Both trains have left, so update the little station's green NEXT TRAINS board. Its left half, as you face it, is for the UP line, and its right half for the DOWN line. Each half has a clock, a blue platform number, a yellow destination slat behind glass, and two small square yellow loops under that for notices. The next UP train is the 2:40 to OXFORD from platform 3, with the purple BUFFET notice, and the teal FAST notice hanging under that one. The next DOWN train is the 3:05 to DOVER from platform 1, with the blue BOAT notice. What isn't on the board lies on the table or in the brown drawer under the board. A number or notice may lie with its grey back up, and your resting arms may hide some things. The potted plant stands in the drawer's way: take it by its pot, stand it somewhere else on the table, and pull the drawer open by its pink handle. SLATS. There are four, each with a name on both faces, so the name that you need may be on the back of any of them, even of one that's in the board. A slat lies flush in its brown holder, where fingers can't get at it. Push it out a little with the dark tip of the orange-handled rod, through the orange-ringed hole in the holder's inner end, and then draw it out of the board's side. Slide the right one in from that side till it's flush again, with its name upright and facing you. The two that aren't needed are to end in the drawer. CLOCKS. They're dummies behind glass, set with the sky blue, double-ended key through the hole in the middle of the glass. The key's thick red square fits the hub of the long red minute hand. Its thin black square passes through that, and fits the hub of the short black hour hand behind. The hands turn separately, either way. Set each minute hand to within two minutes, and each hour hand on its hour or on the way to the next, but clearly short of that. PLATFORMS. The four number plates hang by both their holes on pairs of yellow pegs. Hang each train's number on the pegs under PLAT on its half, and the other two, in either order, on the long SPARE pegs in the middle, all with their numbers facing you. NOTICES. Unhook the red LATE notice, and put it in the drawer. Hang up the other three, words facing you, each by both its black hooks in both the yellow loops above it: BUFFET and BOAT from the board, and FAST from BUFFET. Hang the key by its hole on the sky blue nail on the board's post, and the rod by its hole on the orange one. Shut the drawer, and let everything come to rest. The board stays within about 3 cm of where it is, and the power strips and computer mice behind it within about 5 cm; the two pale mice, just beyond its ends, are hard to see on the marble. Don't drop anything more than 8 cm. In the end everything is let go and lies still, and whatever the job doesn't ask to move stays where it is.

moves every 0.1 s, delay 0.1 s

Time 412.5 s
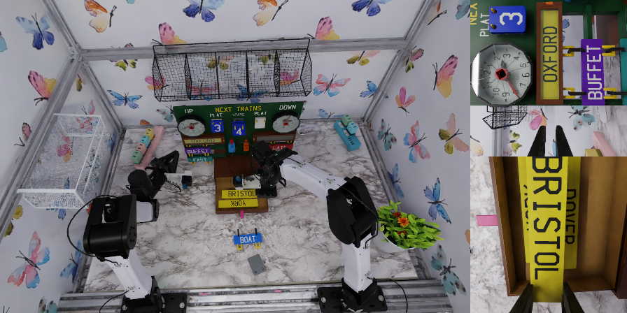C556 R517720359477597506499494600029 L445692388545500590500600499009

R499498488494499500490
R500497489495499500490
R500497490496498500490
R501497490496498500490
R501497491496498500490
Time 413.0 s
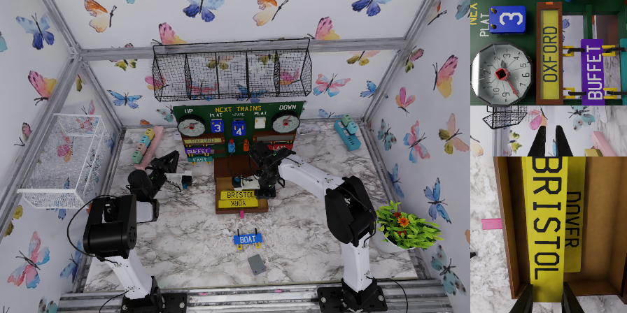C556 R517720358477597503499496600029 L445692388545500590500600499009

R500497492497498500490
R500497495
R500498496
R500498498
hold
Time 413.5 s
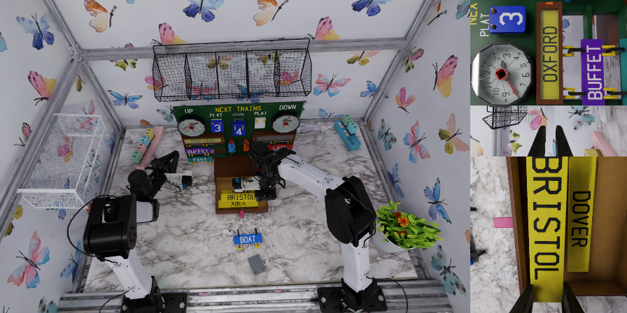C556 R517720356478597500498500600029 L445692388545500590500600499009

R500498501
R500498501
R500498501
R500498501
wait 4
R500507502
R500514502501500502490
R501520502
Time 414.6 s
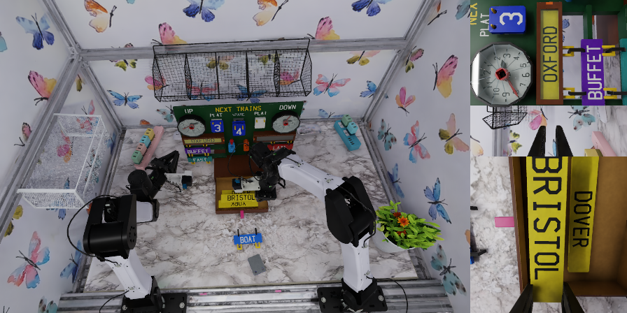C556 R517720356478597500497500600029 L445692388545500590500600499009

R501521501
R500518502
R499517503
R501519501
R502520499
